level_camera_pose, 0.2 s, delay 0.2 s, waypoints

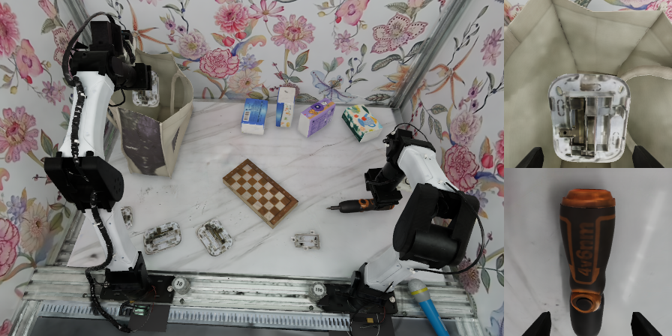R 375 777 410, 0 100 2, 11 2 -99, 62. L -331 554 674, -4 72 69, 100 2 3, 67. Camera 859, 0 83 55, 100 0 0
R594694352500600502511502401062 L417638419496572569600502503067

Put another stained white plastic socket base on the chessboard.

R594694352500600500510500401062 L417635420497568574600501504069
